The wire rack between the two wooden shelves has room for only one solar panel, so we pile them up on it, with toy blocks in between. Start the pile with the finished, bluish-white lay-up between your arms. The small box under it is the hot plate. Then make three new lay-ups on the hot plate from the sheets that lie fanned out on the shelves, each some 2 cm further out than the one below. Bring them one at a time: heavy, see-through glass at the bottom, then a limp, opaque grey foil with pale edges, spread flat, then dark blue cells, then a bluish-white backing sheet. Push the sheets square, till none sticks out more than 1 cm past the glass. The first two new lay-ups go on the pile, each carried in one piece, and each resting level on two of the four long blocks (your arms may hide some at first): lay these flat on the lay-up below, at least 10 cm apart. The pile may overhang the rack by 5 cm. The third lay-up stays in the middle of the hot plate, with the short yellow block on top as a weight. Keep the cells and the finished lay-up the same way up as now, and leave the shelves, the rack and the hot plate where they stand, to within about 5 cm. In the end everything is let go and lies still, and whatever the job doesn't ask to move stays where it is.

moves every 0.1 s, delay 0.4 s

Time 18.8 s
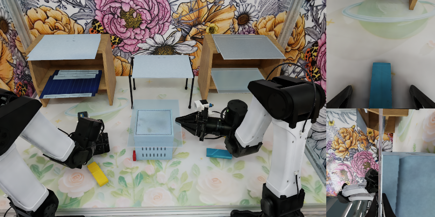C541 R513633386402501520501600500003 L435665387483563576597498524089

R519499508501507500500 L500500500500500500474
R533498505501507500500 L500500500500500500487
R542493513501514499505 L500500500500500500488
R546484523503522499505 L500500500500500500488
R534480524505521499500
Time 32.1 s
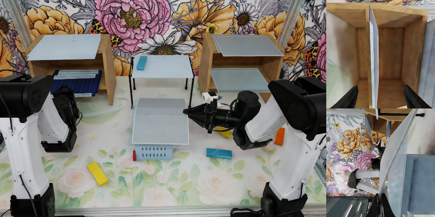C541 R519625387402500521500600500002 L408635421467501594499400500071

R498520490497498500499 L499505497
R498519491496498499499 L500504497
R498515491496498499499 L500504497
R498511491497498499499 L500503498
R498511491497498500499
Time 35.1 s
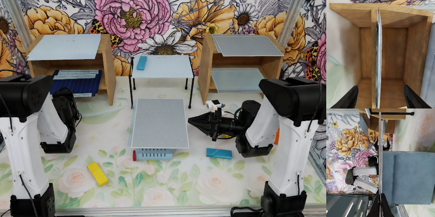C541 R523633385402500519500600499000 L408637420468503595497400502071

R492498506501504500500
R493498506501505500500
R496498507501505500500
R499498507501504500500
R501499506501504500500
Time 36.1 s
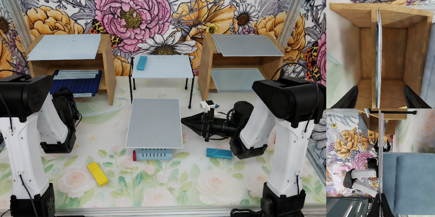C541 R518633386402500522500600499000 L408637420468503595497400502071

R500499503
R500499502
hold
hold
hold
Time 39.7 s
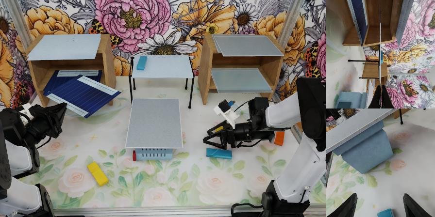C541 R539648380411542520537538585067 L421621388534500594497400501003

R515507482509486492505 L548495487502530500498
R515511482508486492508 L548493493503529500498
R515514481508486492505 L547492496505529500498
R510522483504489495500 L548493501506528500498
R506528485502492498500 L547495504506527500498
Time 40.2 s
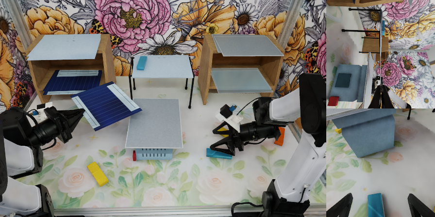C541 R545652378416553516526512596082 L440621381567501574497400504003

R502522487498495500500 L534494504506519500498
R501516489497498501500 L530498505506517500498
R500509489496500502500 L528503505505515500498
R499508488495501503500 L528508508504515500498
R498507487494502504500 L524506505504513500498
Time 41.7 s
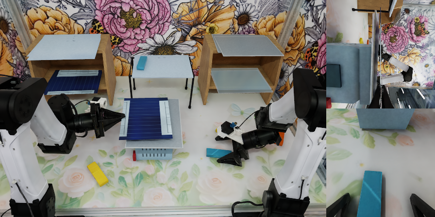C541 R551664376421560512509493599089 L469630385596501528499400507003

R500501498 L505500499502503500498
L505500499502503500498
L505500499502503500498
L505500499502503500498
L504501499
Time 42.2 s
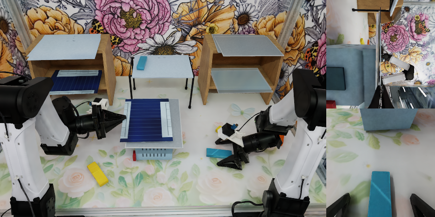C541 R550665373419558509511499599089 L469632386596500527499400504003

L502501500
L501501500
R501500502
hold
hold
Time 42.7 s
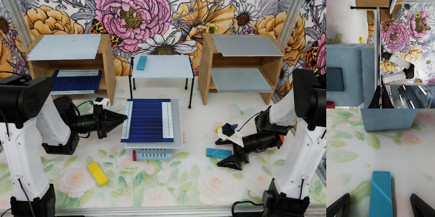C541 R550665373419558509511500599089 L471632386597500525499400503003

hold
hold
R500500501501500500460 L500500500500500500518
R499500500501500500460 L500500499500500500518
R499499501502500500460 L486501500500500500514
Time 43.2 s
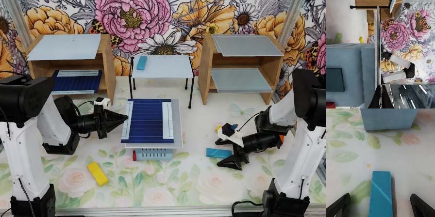C541 R550665373419558509511500599089 L471632386597499525499400502003

R499499502502500500466 L471502500
R499499502502500500475 L475501511500493500500
R500499503502500500487 L484500520499486499500
R500499503502500500487 L497499516499489499480
R500499503502500500487 L500499511499492499480
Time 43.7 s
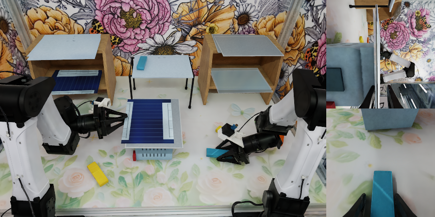C541 R550665372419558508511501599035 L470632385597499524499400501020

R499486505502501500490 L499500507498495499493
R497473506 L498500505498496500500
R494461514502505499490 L499500504498497500500
R489453521501509501490 L499501503498498500500
R487454523499511502490 L499500502
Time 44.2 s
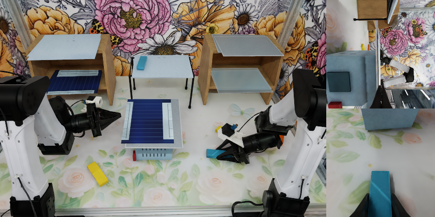C541 R550665372419558508511501599029 L464632389595499533499400499000

R486457525497514503490
R486459529496515503490
R486458532497516503490
R486456534499517503490 L500498500
R487455535500517503490 L500497500
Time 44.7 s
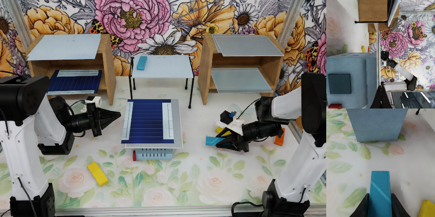C541 R548653378423561516517495598029 L464632390594499535499400501000

R486454534500517504490 L500497500
R486452535501518504490 L500497500
R486451535502518504490
R487450534502518504490
R487449535503518504490
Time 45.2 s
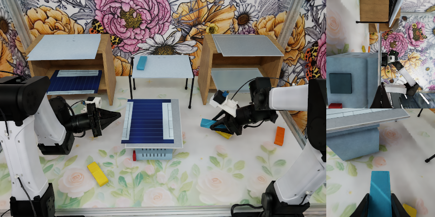C541 R544643387427563526532498595029 L464633390594500535499400502000

R487448535504519504490
R486449534504518504490
R486450535504519505490
R486451536504520505490
R486459534503519505490
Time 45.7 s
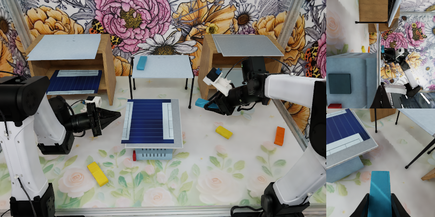C541 R538628400435564541553498585029 L464632390594499535499400501000

R486465536502520505490
R486467538502522505490
R488470535502519504490
R488473537503520504490
R488476540503522504490
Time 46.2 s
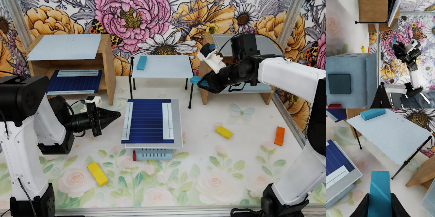C541 R532614412445561556570496572029 L464632391594499535499400501000

R489481535503519505490
R488485538503520505490
R489487540504521505490
R490486537505518505490
R488489538505519505490
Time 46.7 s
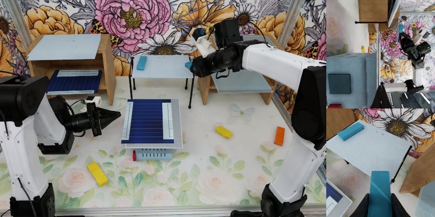C541 R526608426459561568584496554029 L464632391594499535499400501000

R488491539505521505490
R488488536505518505490
R488495532504518504490 L505500499
R491500528503517504490 L510500499
R491501528504517504490 L513499499500499499500
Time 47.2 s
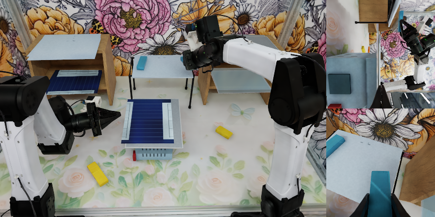C541 R522609439475562575594497534029 L464632391594499535499400501000

R492501522504514504490 L511500500
R494502514504510504490 L508500502
R496500509504507504490 L506501502
R496497508505505504490 L507502501
R494498508505503504490 L506502501
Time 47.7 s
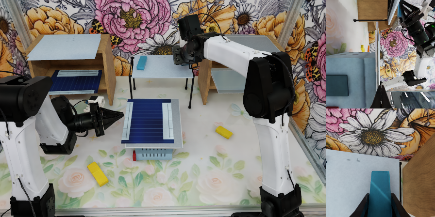C541 R517613452490561579599497515029 L467632390594499534499400500000

R492501509505502504490 L506502501
R492503509505502504490 L505502501
R492505508504502503490 L505502501
R492506507504502503490 L505502501
R491503506504501503490 L503502501
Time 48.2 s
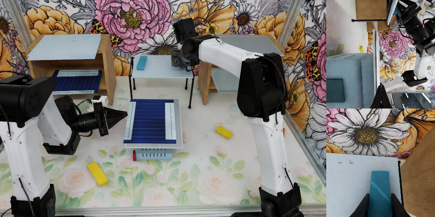C541 R518616454496561579600497507029 L470632390594498535499400500000

R491500505504501503490 L502502501
R492498505504500503490 L501502501
R492497505504500504490 L501502501
R493497505504500503490 L501502500
R493497505504500503490 L501502500
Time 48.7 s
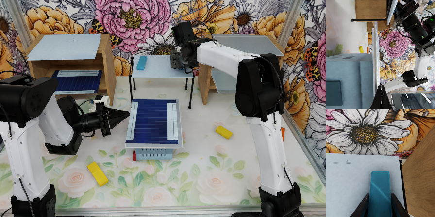C541 R517619455497561579600497506029 L472632390594498535498400500000

R493498504503500503490 L500502500
R495499503502500502490 L500502500
R497500501 L500502500
L500502500
L500502500
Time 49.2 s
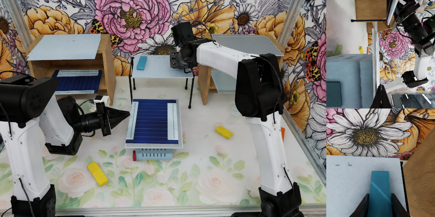C541 R516618456496559581600499506029 L472631390593498536498400500000

L500502499
hold
R500500500500500500540 L491499498499499500500
R499500500500500500540 L482496497500498500500
R499500500500500500540 L474493499500493500514
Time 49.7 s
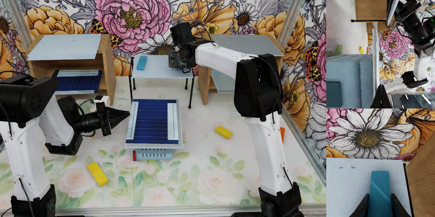C541 R515618456495558582600500505029 L472631391593498536498400500000

R499500500500500500515 L469489503500489501508
R500487497500500500508 L472487507500486501508
R500473493 L476489511500484501500
R503459487500501501500 L479494514499483501508
R506447483502503503500 L479498515498483501506
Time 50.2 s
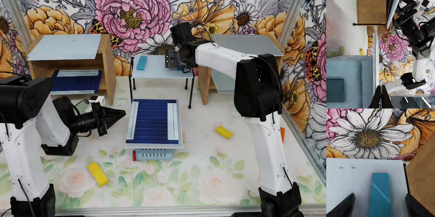C541 R515618456495557582600500505074 L468631391592498539498400501003

R508449482503503504500 L481499513498485501500
R519459476505508509500 L479497513499484501506
R529466472508512515500 L478496514499482501506
R535477469510515519500 L475494516499480501510
R535481473512516522500 L473493517500479501507
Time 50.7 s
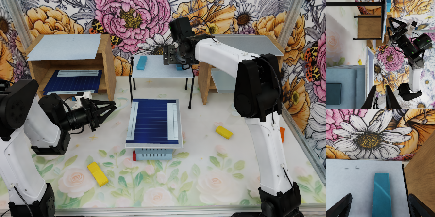C541 R515613454496559581600500505082 L459625394583498556498400500016

R532480478515517523500 L471494517499479501510
R534479481516517524500 L470495517499479501506
R537478482517518525500 L470495516498479501509
R538477482517517526500 L471494516499479501506
R538478484518517526500 L471494516499479502510
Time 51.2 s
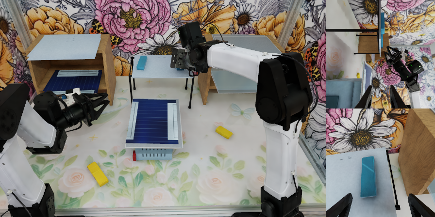C541 R523613442499557582599514492082 L452621399570498572497400500030

R537480485518516526500 L471493517499478502507
R536485487518514526500 L471491517499478502510
R535488488518513525500 L472488518500479502506
R535490490518512525500 L471486519501479502509
R534490492519511526500 L472485519501479502507
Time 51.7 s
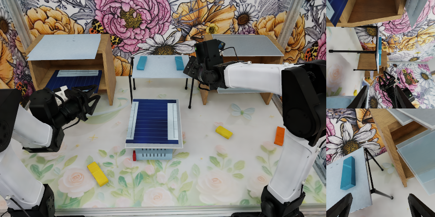C541 R536616433502548588588540476082 L443619404551500586497400501044

R533490494520510526500 L472485517501479502510
R533491495520509526500 L472484517501479502507
R532491496521508526505 L471483516501479502509
R532491497521507526505 L471483516501479502506
R531493499521506526500 L472483514500479502509
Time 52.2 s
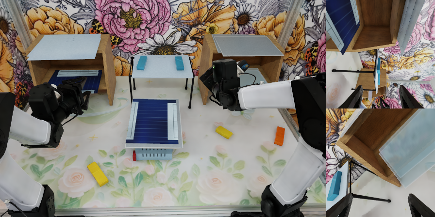C541 R549621427507539592571562468082 L434616409529502596497400503057

R530497501521505525500 L472482513500479502507
R529504503520503525500 L472482513500479502509
R528506503520502524500 L471483512500479502506
R528504506522501524500 L471484513500479502509
R526500507523501523500 L472487514499479502506
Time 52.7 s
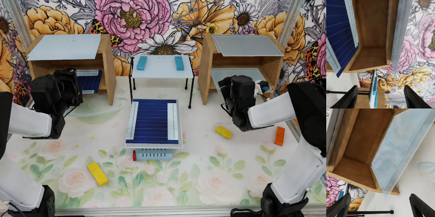C541 R566628424513525596542586472086 L424612415503503600497400503073

R516491507520499517500 L479493511498485502500
R512485511518498513500 L482499514497488501500
R509481516517497510500 L484503515497491501500
R511487519514498508500 L485502518497493501500
R509488516510498506500 L489501514498495501500
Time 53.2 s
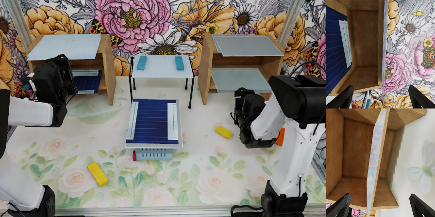C541 R580640424516516597514597481086 L415604420479501598497400500086

R505486515508498503500 L492500513499497501500
R503484515507498501500 L492501513
R503487516505498500500 L492501514
R503491514503498500500 L492500513
R504493512 L492498512
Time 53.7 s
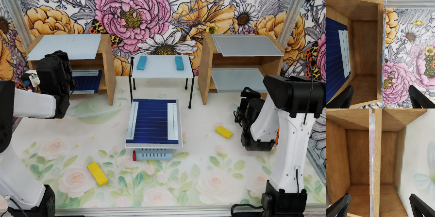C541 R584641428516507599501600493086 L412604424471503596497400502086

R504496511 L493498512
R503499509500499499484 L494498509500500501484
R503500506500499499484 L495497506501500501484
R502500505499499499491 L496498504501500501491
R502498504 L496498504
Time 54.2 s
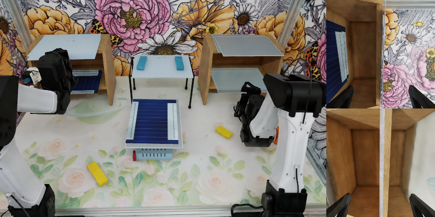C541 R584638433515501599499600499086 L410604428469503595497400502086

R503497504 L496498504
R502496504 L496498504
R502495504 L496498504
R501496502 L496498504
R500497501 L498497504
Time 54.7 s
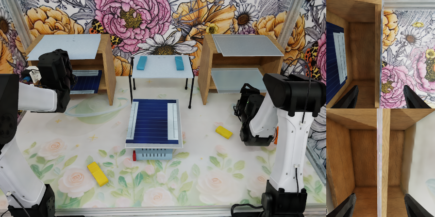C541 R584639434515502599499600498071 L410603429469502595497400501071

R500497500 L500497503
R500496500 L501496502
R500496500 L500497501
R501496500
R501496500
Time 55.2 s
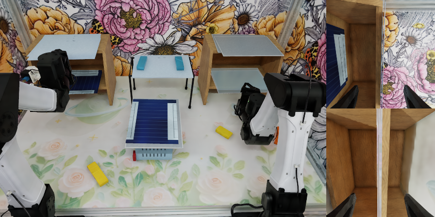C541 R585639435514503599499600497071 L409604430469503595497400502071

R500496500
R500496500
R500496500
R500497500
hold
